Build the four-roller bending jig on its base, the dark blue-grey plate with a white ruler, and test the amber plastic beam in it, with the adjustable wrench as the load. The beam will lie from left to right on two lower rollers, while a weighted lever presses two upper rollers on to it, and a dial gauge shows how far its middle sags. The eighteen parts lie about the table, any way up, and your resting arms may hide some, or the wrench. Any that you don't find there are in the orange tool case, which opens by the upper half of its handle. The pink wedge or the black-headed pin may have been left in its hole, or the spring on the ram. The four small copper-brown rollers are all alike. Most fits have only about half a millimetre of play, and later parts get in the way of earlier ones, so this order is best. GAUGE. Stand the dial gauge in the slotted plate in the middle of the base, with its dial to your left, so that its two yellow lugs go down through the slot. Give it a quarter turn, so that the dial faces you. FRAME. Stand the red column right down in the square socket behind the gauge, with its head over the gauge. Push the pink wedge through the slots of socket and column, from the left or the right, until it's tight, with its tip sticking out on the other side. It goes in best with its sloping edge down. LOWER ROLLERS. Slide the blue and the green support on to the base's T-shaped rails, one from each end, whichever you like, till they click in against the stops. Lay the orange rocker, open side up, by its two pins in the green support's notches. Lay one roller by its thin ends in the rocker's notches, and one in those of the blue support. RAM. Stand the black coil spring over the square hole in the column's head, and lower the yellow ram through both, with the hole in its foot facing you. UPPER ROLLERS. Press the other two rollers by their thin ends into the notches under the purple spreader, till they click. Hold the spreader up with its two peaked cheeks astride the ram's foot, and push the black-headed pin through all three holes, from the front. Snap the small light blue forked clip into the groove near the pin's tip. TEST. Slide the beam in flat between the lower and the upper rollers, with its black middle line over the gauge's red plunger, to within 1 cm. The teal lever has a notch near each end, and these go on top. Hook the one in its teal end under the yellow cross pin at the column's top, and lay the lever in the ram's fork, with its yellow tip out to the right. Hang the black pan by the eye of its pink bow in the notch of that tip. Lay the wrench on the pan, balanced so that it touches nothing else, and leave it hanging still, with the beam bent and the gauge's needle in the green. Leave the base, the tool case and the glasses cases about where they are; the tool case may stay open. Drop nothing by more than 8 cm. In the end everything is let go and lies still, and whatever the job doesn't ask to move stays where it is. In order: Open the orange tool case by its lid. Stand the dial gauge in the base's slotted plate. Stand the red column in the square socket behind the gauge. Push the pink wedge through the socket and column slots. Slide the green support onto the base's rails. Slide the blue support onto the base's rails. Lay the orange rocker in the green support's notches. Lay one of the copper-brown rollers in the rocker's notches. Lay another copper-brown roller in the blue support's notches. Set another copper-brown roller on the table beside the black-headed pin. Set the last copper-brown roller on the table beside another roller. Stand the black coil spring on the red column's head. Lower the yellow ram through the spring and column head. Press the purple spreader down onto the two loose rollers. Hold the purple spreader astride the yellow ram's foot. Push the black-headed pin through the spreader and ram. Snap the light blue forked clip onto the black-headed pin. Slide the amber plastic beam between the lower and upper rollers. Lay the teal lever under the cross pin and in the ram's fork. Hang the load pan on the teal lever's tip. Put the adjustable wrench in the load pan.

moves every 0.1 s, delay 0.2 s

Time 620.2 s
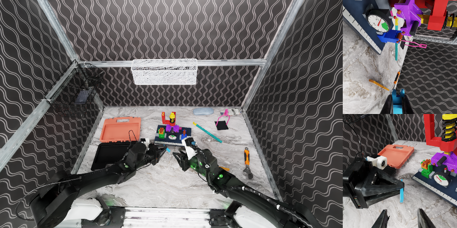C548 R501668338429529564570529565038 L488676348570535562521407529013

L502491501502501497490
L501498500
hold
L501501499
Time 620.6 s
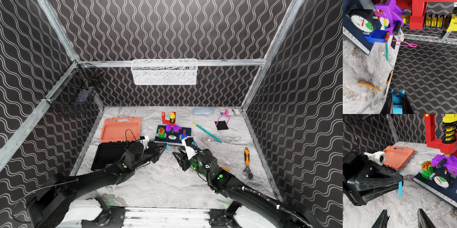C548 R501668338429528564570528565038 L489673348572530563518405526013

L501501499
hold
hold
R499500502499501501500
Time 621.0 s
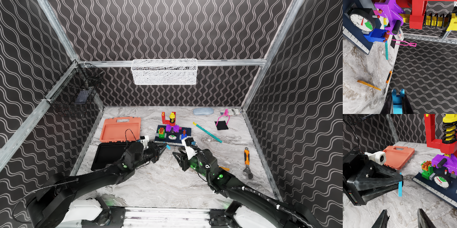C548 R501668338429528564570528565038 L489673348572530562518405526013

R497499504499503501500
R497498504499503502500
R495496506499503503500
R495492509500504504500
R495491509501504503500
R494490510501504503500
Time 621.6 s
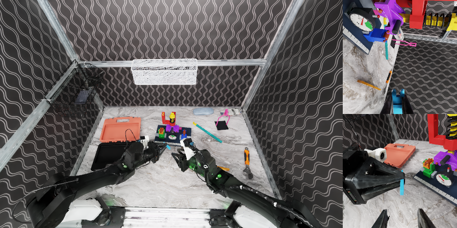C548 R499670338429530563570529565038 L489673348572530562518405526013

R494487511502503504500
R494486512502503504500
R493485512502503505500
R493485512502503505500
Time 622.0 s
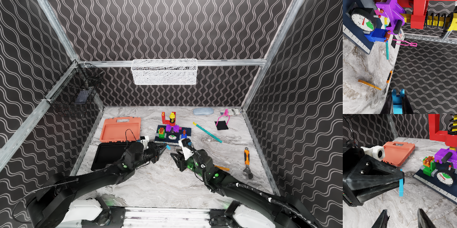C548 R498672339429532563571529564038 L489673348572531562518405526013

R493485512502503505500
R493485511502503504500
R492485512503503504500
R493485511503503504500
